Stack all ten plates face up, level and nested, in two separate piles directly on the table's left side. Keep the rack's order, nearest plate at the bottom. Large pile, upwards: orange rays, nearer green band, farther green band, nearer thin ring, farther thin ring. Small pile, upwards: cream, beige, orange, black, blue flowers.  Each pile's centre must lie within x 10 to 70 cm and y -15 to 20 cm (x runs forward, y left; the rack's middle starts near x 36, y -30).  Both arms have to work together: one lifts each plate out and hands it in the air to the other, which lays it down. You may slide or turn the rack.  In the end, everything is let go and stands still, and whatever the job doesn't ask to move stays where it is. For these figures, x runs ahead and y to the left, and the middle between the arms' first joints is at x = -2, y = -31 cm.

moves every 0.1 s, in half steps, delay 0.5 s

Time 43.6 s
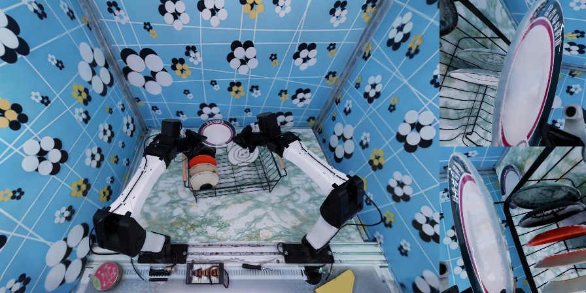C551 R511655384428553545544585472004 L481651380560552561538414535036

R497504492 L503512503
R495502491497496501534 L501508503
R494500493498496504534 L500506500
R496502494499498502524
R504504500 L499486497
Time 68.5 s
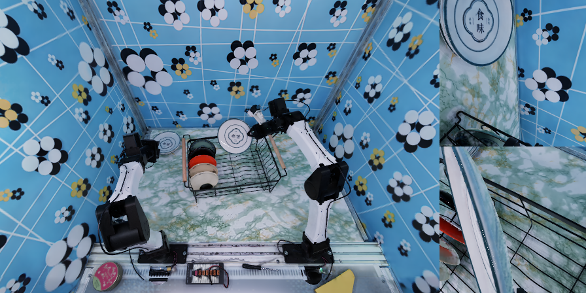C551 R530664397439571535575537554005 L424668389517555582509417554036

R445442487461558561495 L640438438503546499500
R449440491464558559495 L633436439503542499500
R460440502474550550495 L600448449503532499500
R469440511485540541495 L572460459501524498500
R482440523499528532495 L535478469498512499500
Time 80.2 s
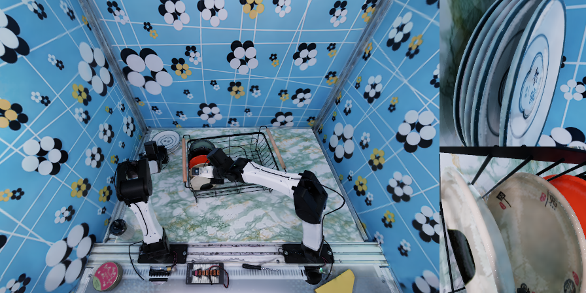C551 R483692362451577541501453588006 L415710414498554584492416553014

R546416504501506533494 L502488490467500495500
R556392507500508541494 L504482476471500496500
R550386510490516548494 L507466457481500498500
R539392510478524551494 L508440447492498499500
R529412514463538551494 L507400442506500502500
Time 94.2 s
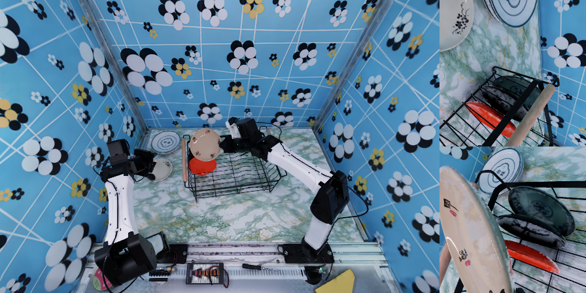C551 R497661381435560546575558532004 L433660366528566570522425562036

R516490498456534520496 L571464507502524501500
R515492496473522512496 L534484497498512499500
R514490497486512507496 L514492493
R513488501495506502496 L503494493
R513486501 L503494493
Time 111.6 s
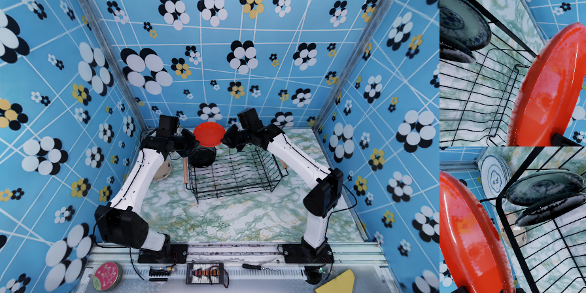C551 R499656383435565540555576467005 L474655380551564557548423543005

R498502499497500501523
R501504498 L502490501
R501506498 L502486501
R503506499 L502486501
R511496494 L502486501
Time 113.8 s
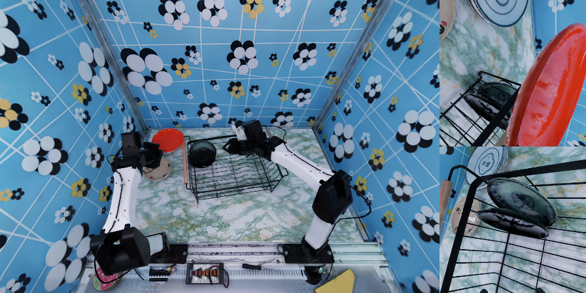C551 R504669383435561545576548544030 L427665373514567573512425566005

R472572519569446462500 L450592516517470505497
R466568523560452467500 L450582520517472505497
R467554521543466477500 L455554518517476505497
R468544514526476485500 L462530518517480507497
R475526507514484493500 L469504517517486507497
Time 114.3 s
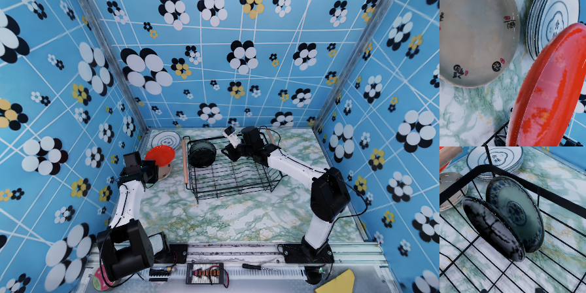C551 R501679387432554549557497582030 L419695368501570571497429570005

R480510502510490498500 L477494514513490506497
R484502497506492501500 L482494506510492502497
R486504496504494500500 L485500500506492501497
R487506494 L486504496503492499497
R489508495 L489506495503492499497
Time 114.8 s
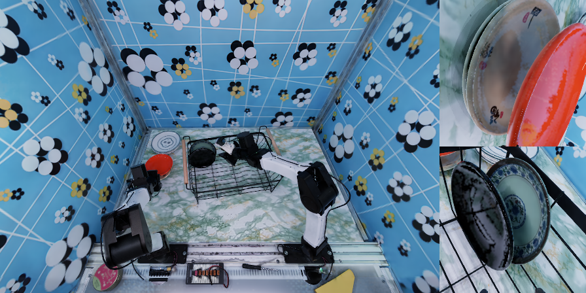C551 R497688391431554548541474587030 L415707370494568573492426567005

R491508496 L491506496500494500497
R494508498 L494506498
R498506499 L496502500
hold
hold
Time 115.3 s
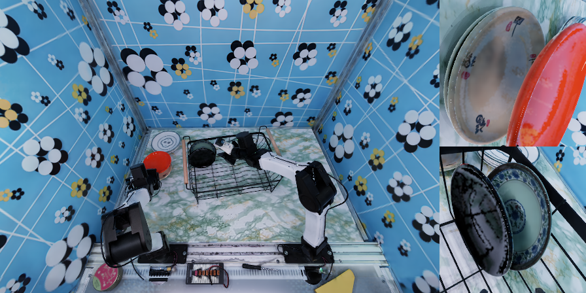C551 R496687391430552549540472587030 L413705371491565576492424564005

hold
hold
R491506505 L501510498
R485510511498498499500 L501518498498502499497
R469520522496496498500 L499536497497504497497
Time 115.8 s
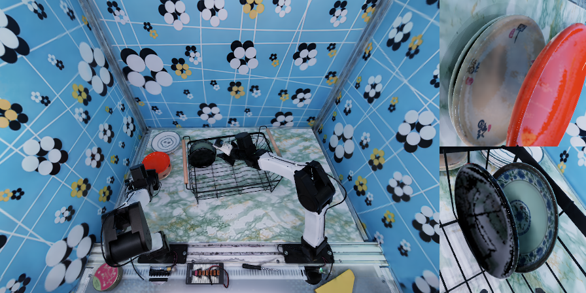C551 R495688391429552548538472588030 L413706371490564576491423564005

R462528527496496500500 L496546498497506497497
R462534523494496498500 L499542502499506497497
R468538514493498497500 L504532506501510498497
R476530511494500498500 L507512509506510501497
R481524509 L505504509506508502497
R491518505 L507502503504506502497
R498512504 L507502503502506501497
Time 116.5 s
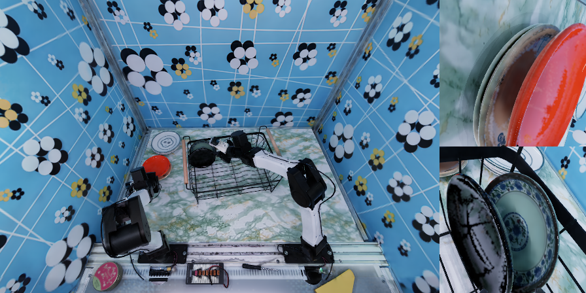C551 R489691396428551547537471589030 L411715369490568572488427567005

R504508502496502498469 L508502501500506500514
R504506502496504498469 L508502501500506500510
R504508502496502498488 L508502501498506499507
R503508499494502498495 L509508493494506498500
R503510499494502498495 L509508495494506498500
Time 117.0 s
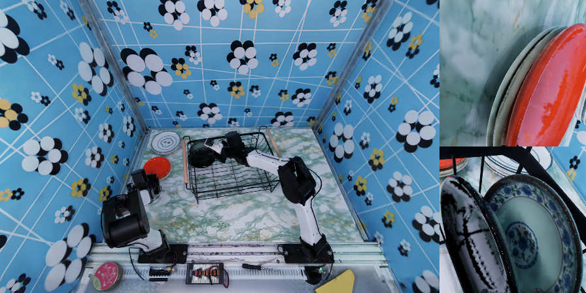C551 R484694398427552545535472589021 L411716370491566574489425565006

R503510497494502499495 L509508495494504498500
R503508497494502499495 L507508494
R506502496495502502495 L506508496493502497500
R508496497496502505495 L504508495488502497500
R520478498496504514495 L504506495478500495500
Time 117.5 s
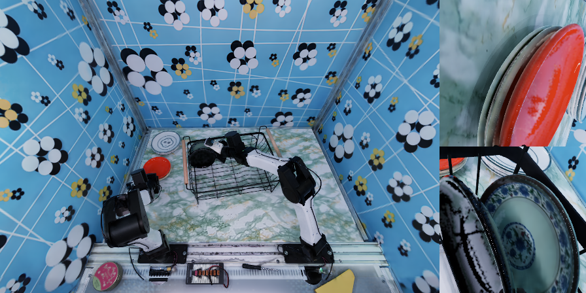C551 R484694398428552546535471589005 L411715371491565576491424564014

R532462496498504521495 L502504494472500494500
R546436498497506532495 L503496484472498494500
R553412494498502536495 L505486474475498498500
R549388493490508539495 L506464461487498501500
R539370491484514543495 L504440454497498503500
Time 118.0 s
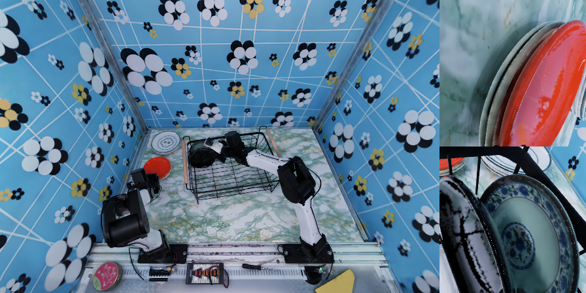C551 R484694398427551546535471589005 L411715371493568573491427567014

R525358482470524544495 L503408458507500505500
R517360477460532542495 L504392460513502506500
R519374476449538539495 L517376470512514503522
R519380480443544537495 L532364481511526500522
R519390480442548534495 L549358493509540499512
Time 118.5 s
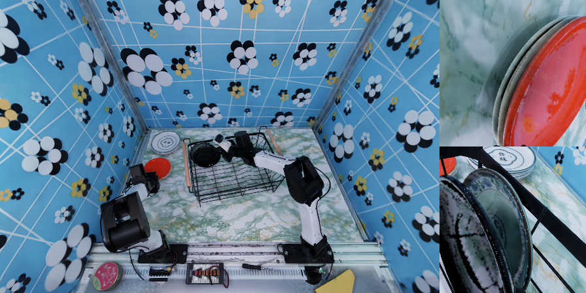C551 R494690399424545548548488587005 L413711366496577564489436576014

R521400476440550533495 L561360496505550498500
R521414472438550532495 L576370496503554499500
R521426472438552532495 L587376496501558498500
R519430471438552532495 L610402502501558498500
R520428469438552532495 L629420508500560496500
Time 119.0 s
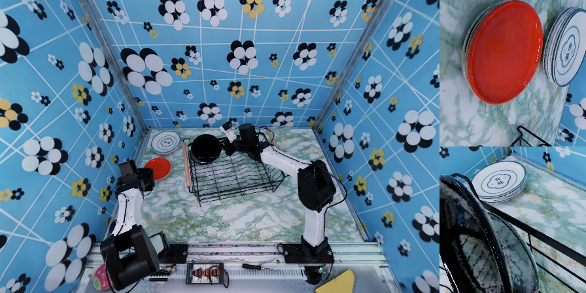C551 R496674395426548548565529571005 L416686363501570571498429570036

R520424469440552533495 L643432511502558496500
R518422468440552533495 L640432519503554497500
R518426468443552532495 L634430523505550498500
R515430470443550532495 L627430524507546499500
R515442476456540527495 L598444520507536499500
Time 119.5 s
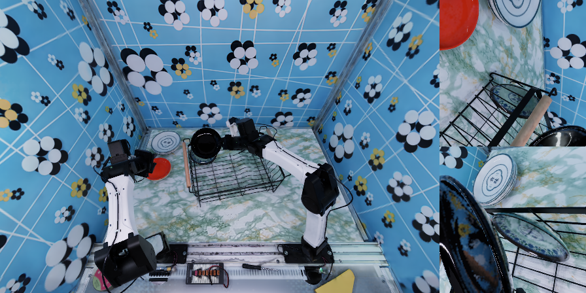C551 R497669390433559545573563527005 L433660365527567569522426563036

R512452481467530521495 L572456514507526499500
R510464487484518513495 L536474507504514500500
R506464492496508509495 L517482505504506500500
R503464499506502507495 L507486503
R500462500510500507495 L505486504506502501500
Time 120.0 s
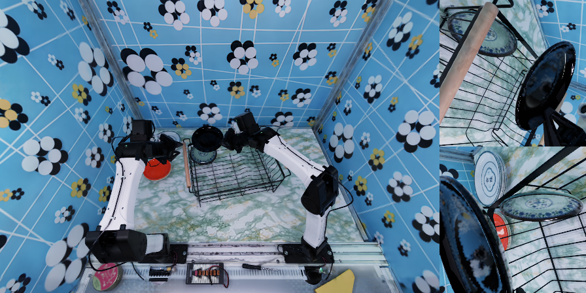C551 R498662385436566539562575475005 L461648370551566556542425551036

R498458504513498506495 L507486505507502499500
R498458504515498506495 L506484507507502499500
R498460504515498506495 L506486507507502499500
R499466502513498506495 L504486506507500499500
R500470500511498505495 L501492507
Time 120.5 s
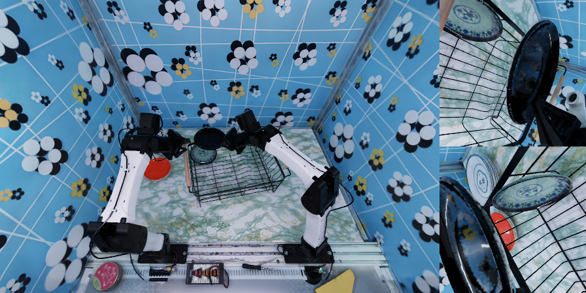C551 R499662383438569536557572460005 L464647370554566552544425549036

R502476501510498502495 L500494504
R502488501 L498496504
hold
R499508502
R500510500
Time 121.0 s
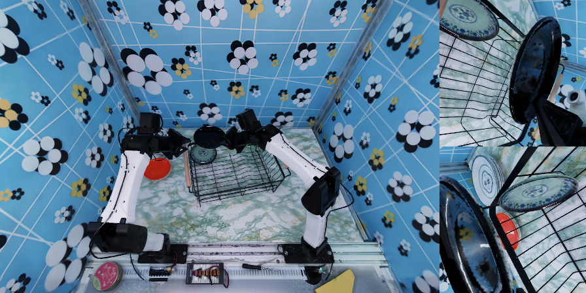C551 R499659383436566539555575463005 L465645370554565553545424547036

R500510500
R501508503
R501508503
R501508503
R502508501
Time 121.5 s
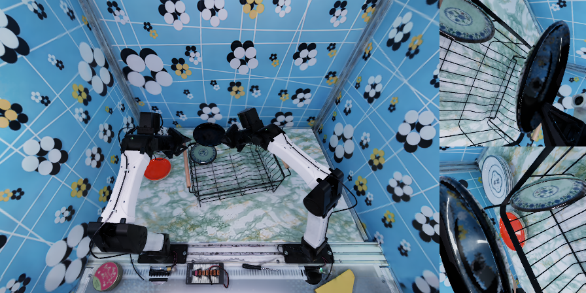C551 R499656383435564540555577466005 L465645371554564554544423546036

R502508501
R502508501
R502508501
R502508501
R500506500
R502504501
R499502502
R499504502
L509508504498500504500
L517514512499500506500
L532530527500500511500
L540546543500498515500
L535554550498496514500
L525558552497494512500
L510542543499492508500
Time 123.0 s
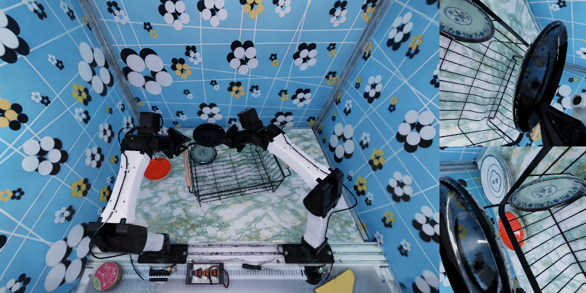C551 R499656383435565540555576466005 L466645370555564554545423546036

L505530535501492507500
L502520525502494505500
L500518520500496504500
L498518514498496506464
L498518514496496505464
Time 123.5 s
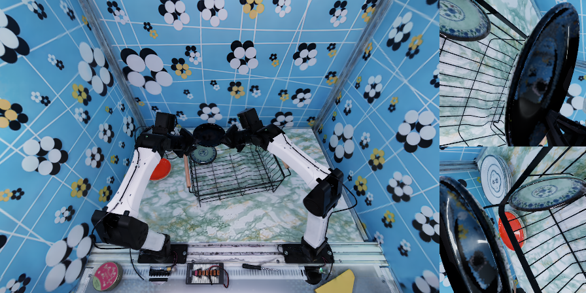C551 R499656383435565540555576466005 L474651375553567552550426545036

L499518513496498505486
L501514513
L502512512
R498498495 L501510509
R497494492499496502533 L498506506
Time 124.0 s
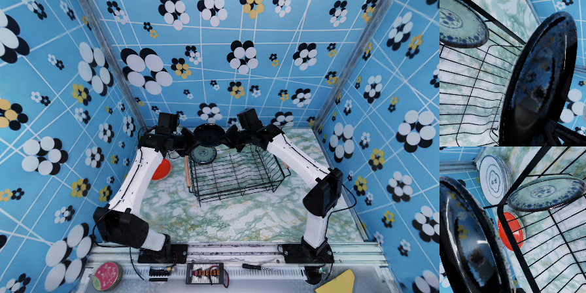C551 R499657383435565540555576466005 L474652377550567554550426546004

R495492491499496502533 L498502504
R494492493499496502524
R499492497 L499488497
R503496499 L502484494
R504504500 L502484494
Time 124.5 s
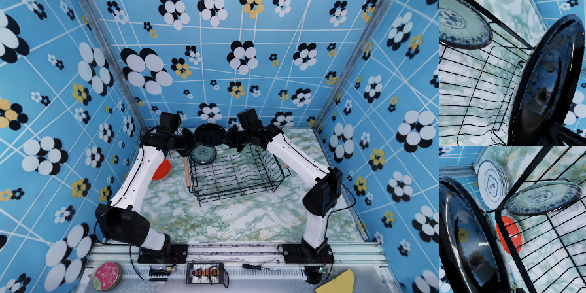C551 R500658384436566540555575465024 L474655379549569553550427547004

R504506500 L502484494
R513498495 L502484494
R522490490 L502484494
R536478483505498498500 L492486494503496497497
R551466478510496498500 L481492494503492497497
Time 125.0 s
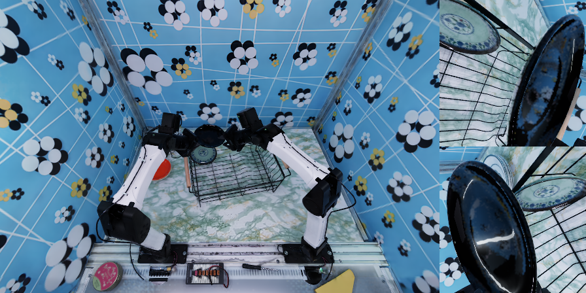C551 R499656383435564540555577466037 L474656379548570553551429548004

R548488486527484494486 L449502493502480494497
R539520501541474489486 L419516491501468494497
R519564521555462482492 L379532492497454492497
R501582538567454481500 L362534493499446493497
R493578547578448481500 L353534493499440491497
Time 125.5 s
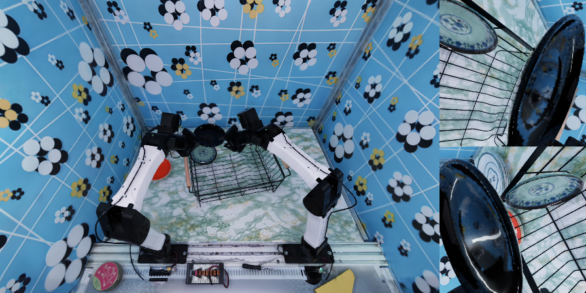C551 R501656381435566539557576467037 L474654378548568555551427546004

R489568552585444484500 L350532495501438492497
R489564556590444484500 L354538496501438492497
R486574557588444483500 L357546498503440493497
R486586553587444481500 L377570497501448494497
R487588551585442480500 L393588500502452496497
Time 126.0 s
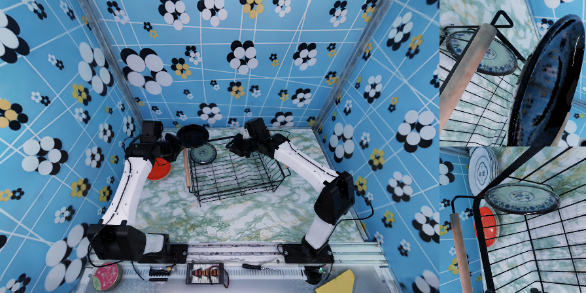C551 R506670381434563540569572500024 L451655374534566566534425557004

R480576546576448485500 L420612503502460496497
R474566545568454488500 L434626507504464500497
R471544533551468493500 L442632508506468501497
R469526526534480497500 L442630512509468504497
R477498518523488501500 L444612515511468505497
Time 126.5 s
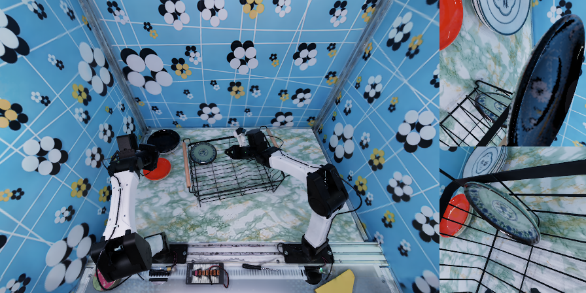C551 R505688390427553542567550554024 L425665371511566574509425565004

R481484514515494504500 L445602518511470505497
R487488505511496505500 L452574516511474505497
R491498501505498504500 L459550515511478505497
R494500499 L468524513511484505497
R494504499 L475514507507488503497
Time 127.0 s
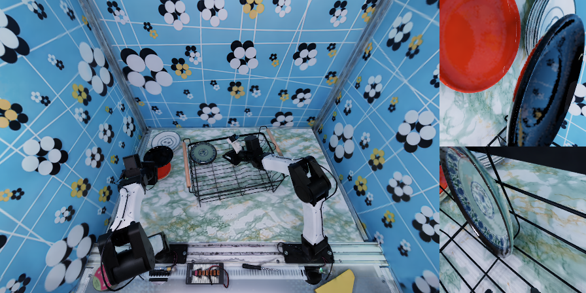C551 R502700396422548541558528576024 L418693368500568573497427568004

R496506498 L480516500504490502497
R497510497 L483522495500490500497
R499510497 L486526492498490499497
R501508498 L487528490496490498497
R502508496 L489524491494492498497
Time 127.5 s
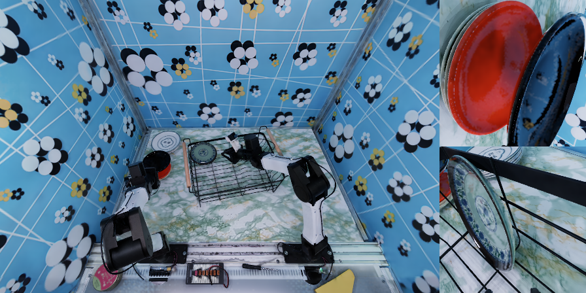C551 R501697397421544543557525578024 L414701371493564576493423564004

R502506496 L492514494496494498497
R502506496 L496504498
R501506498
R501504498
hold
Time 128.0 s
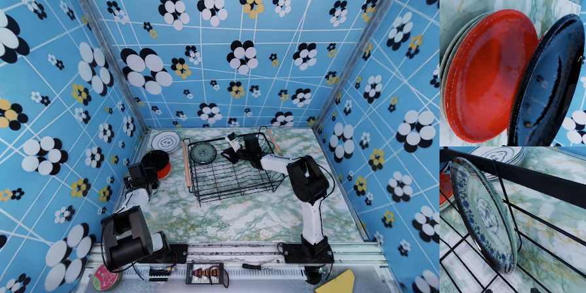C551 R500698397420543543556525579024 L412703370491565576491424564004

hold
hold
hold
hold
R491504505 L501508498500504500497
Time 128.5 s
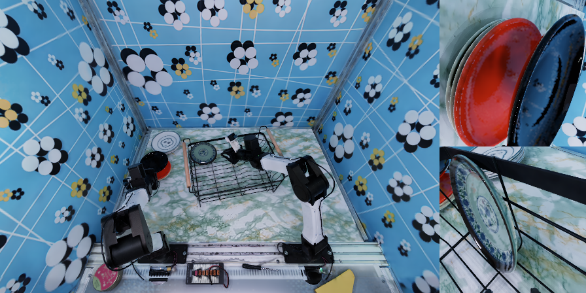C551 R500699397421544542556526578024 L412704370489565576490424564004

R483508508503500499500 L502516496500506500497
R468514519 L502530496499510497497
R454510530508500501500 L502538496501514498497
R453498539510502502500 L504536500503516499497
R457494538510504502500 L507528503504516500497
R467490536510506502500 L507510509506514501497
R472488534508506501500 L503504508506510501497
R484486528507506503500 L502500505504506500497
R492484525506506502500 L503500503
R498482521506504502476 L504500502502504501514
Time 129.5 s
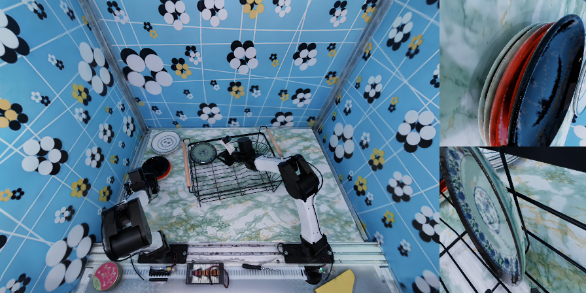C551 R493705399420545539554527580024 L411712368493567574491426566004

R498480519506504501476 L504500502502504501510
R496480515506502502491 L504500502501504498507
R493482510506500501500 L504502500
R494482508506500501500
R495482507506500501500
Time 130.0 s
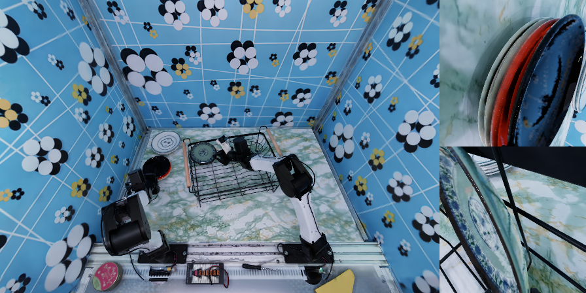C551 R490707401421545541556526579009 L411713369495565576492424565006

R496484505506498502496
R499486502 L500500500496502500500
R502488501504498502496 L500500500492500499500
R511484500506498502496 L500500500481500498500
R520480500507498503496 L498496499475500498500
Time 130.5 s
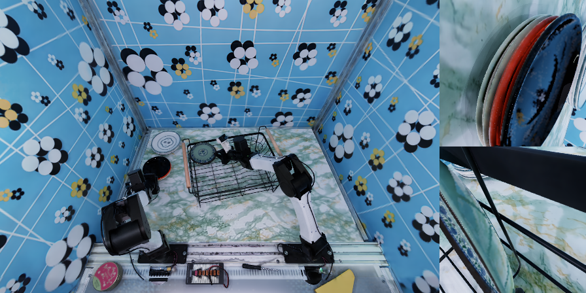C551 R490706403421544543557525578004 L412713369496565576493424564014

R529472499509498504496 L499488491475500498500
R536466498511500505496 L501484477475498498500
R537446494520500504496 L507470459483498499500
R535428493528500506496 L506448450491498501500
R532404496532502507496 L508418447499500502500
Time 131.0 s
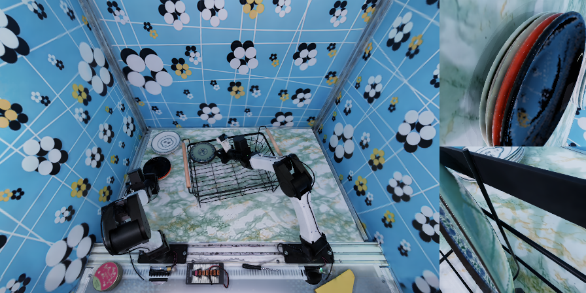C551 R490705403421544543557524579004 L412712369498569573493427568014

R526384500534502508496 L508404447504500502500
R522366499515508511496 L524390458503512499523
R523358497497514512496 L545386467501524498523
R525366487468522514496 L563382479497540497512
R525374478445530518496 L577382483493548495500
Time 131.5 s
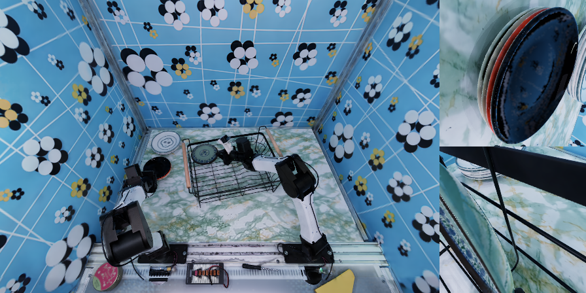C551 R493703401420541545555518582004 L412704365498572570493430571014

R524390469427534519496 L595388486492554494500
R525408461416536518496 L607398489492558494500
R526432455408538517496 L627424493488558493500
R528450451405540518496 L637440496488556493500
R527460446403540517496 L645450501490554493500
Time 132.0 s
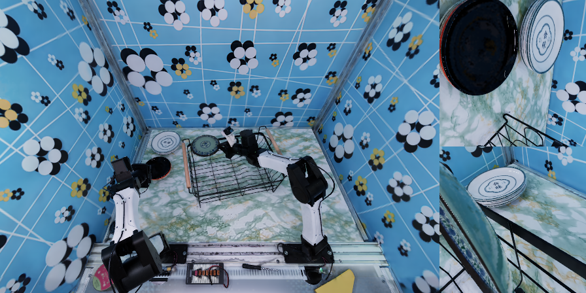C551 R495682401421537548558524578004 L416676363505565576505424565036

R525462446403540517496 L644450505491550496500
R524454445407540519496 L635446510494546498500
R520456443407538519496 L628444511496544498500
R518470442407536519496 L596458504496532498500
R514482443406534516496 L571472498494524499500
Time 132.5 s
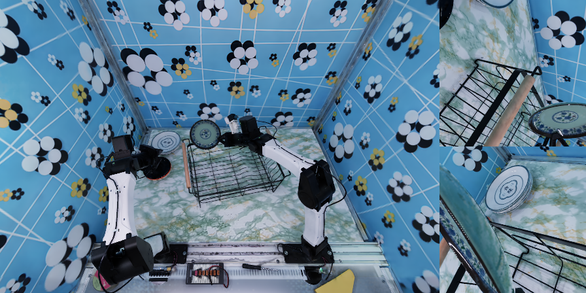C551 R495668395424551541565562544004 L440656368534564569529423557036

R512500453418528513496 L537490490491512501500
R510512461431522508496 L518498488493506501500
R513516471453514504496 L506502485493502501500
R511512481471508503496 L506502485494502499500
R509506489482504501496 L506502487
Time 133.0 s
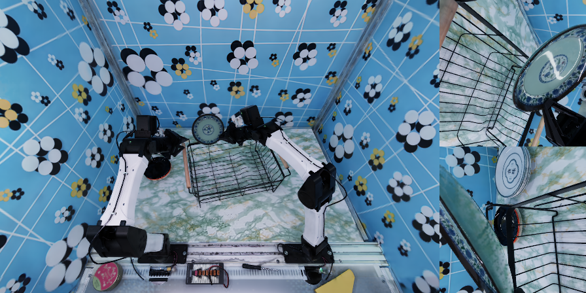C551 R497656388425558530560580494004 L463645373553562558543422545036

R509502493488504502496 L506500487
R510502498491504501496 L505498489
R510502498494502499496 L503496493
R510502498 L502496494
R507500499 L501500498
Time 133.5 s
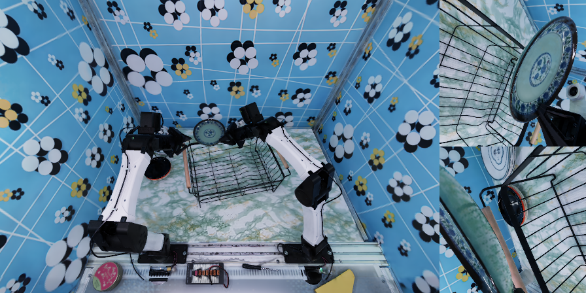C551 R497657383425563521556577469004 L465645372554564555544423546036

R504498500
R504496502
R501496503
R501496503
R499496502
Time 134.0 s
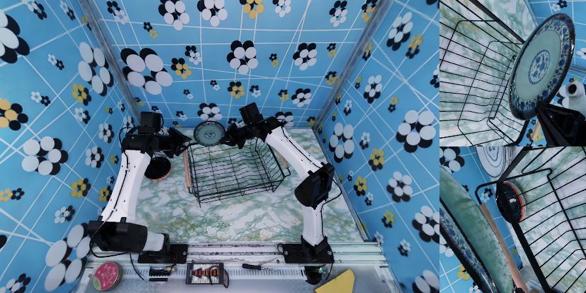C551 R497657382425564519556576466004 L465645371554564554544423547036

hold
hold
hold
hold
hold
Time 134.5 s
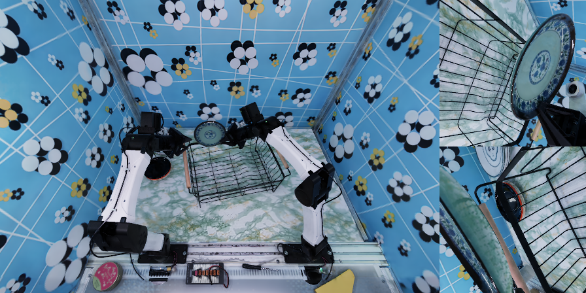C551 R498657382425564519556576466004 L465645371554564554544423547036

L506506507502500501500
L510512513504500500500
L522528529510500502500
L529542543514498502500
L534544554519496502500
L530538561523492501500
L522522560522492501500
L516514555517490501500
L506508546513490501500
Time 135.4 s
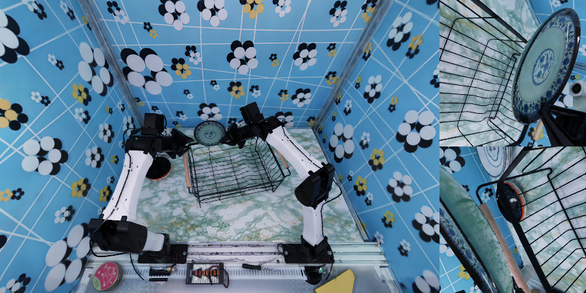C551 R498657382425563519555576466004 L470650373556564553546423544036

L502512536506492501500
L498514525502492501500
L497514518501492503500
L494512515499494502464
L494512513499494502464
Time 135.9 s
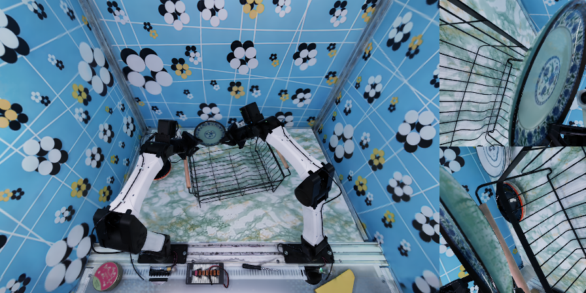C551 R498657383425563519556576466004 L476655379557558558546419536036

L493512510499494502486
L495508511
L496508509
L496506509
R501502498497502501534 L497506507
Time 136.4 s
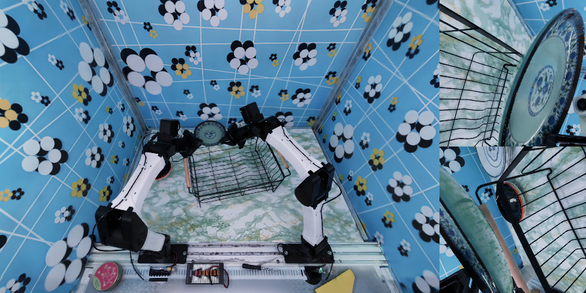C551 R498657383425563519556576467004 L476656381555558560544419537004

R502500496497502501534 L498506506
R502500496497502501524 L497504501
L500492500
L503486499
L503486499
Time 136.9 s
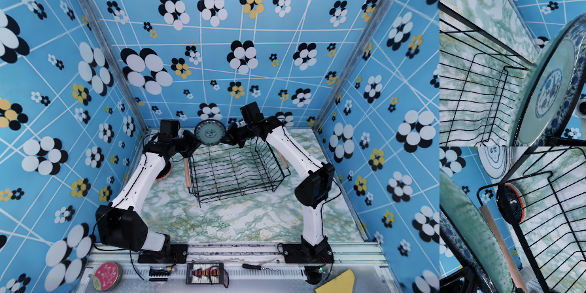C551 R498657383425563520555576467024 L476657382554558561545419537004

L503486499
R511488496 L503486499
R518480494 L503488499
R536464487 L488488497500494496498
R553452479 L472490494500488496498
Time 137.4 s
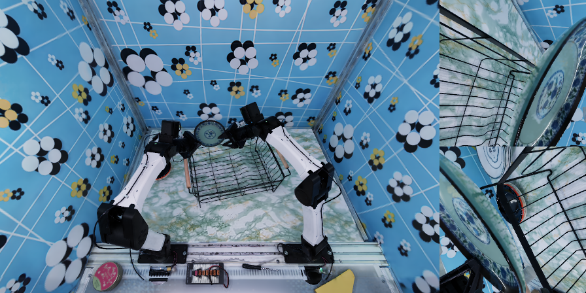C551 R498658383425563519555576465037 L475659383553559560547420538004

R573448466 L431494488497474497498
R581450454 L393500480495460496498
R582464446501494498500 L354510475491446496498
R576476444499494497500 L336520471488438497498
R557490453497492497500 L329528468485434496498
